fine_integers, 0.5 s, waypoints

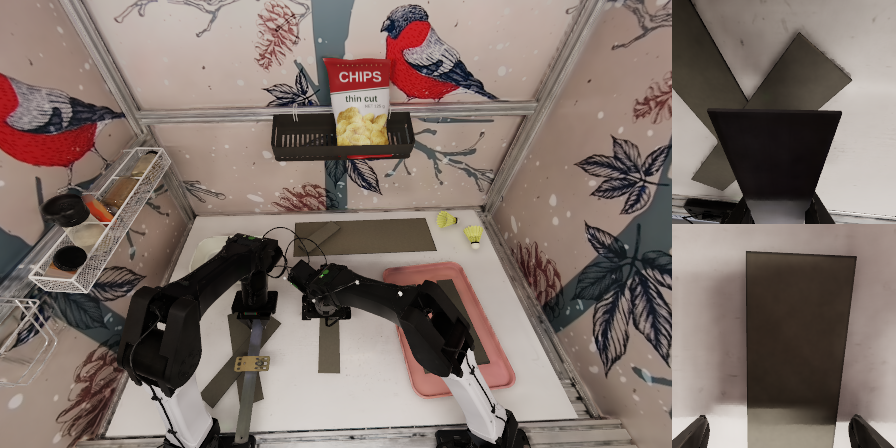R 320 42 23, 24 2 -97, 1 -100 -1, 80. L 260 219 86, -27 9 -96, 1 -100 -9, 27. Camera -62 18 811, 68 -1 -73, -2 -100 -1
32002,4228,2332,-31030,-154,-3744,7952,26041,21879,8602,-30217,-374,4091,2715

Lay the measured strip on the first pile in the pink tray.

32169,3313,1337,-31400,60,-3783,8032,26018,21887,8609,-30226,-358,4105,1318
